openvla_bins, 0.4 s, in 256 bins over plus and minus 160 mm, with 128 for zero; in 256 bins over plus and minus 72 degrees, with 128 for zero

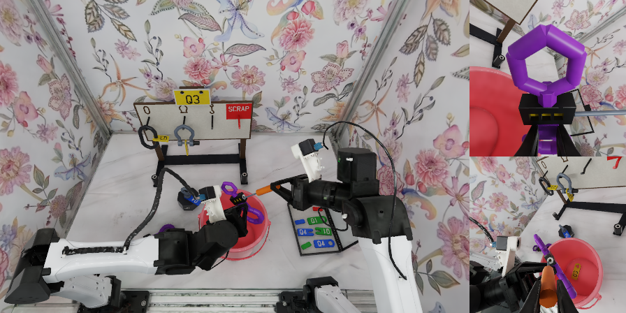R 104 72 589, -77 -7 63, 64 -7 77, 17. L 18 143 671, 48 -42 77, 70 -35 -63, 20. Camera 880, 1 -64 -77

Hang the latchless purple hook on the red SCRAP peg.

127 129 129 128 128 128 0 128 129 129 128 127 128 0
